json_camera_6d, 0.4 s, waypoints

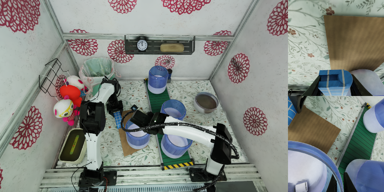R 12 132 794, -10 -6 99, 72 -69 3, 10. L -180 126 912, 9 79 61, 96 -23 17, 45. Camera 888, 2 -62 -78
{"right": {"position": [0.012, 0.132, 0.794], "rotation": [-0.685, -0.720, -0.108, 0.722, -0.691, 0.031], "gripper": 0.010}, "left": {"position": [-0.180, 0.126, 0.912], "rotation": [-0.273, -0.571, 0.774, 0.958, -0.232, 0.166], "gripper": 0.045}}

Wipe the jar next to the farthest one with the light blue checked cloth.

{"right": {"position": [0.010, 0.136, 0.800], "rotation": [-0.685, -0.721, -0.100, 0.721, -0.691, 0.043], "gripper": 0.000}, "left": {"position": [-0.211, 0.115, 0.785], "rotation": [-0.538, -0.544, 0.644, 0.816, -0.529, 0.236], "gripper": 0.000}}
